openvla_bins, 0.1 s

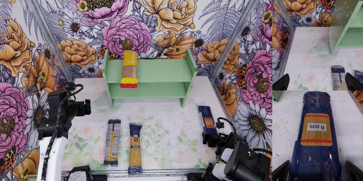R 458 267 918, 5 -22 97, 100 5 -4, 94. L -272 57 722, -2 -26 97, 100 -1 1, 94. Camera 894, 0 -64 -77

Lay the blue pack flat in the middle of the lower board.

128 128 128 128 128 128 255 128 128 128 128 128 128 254
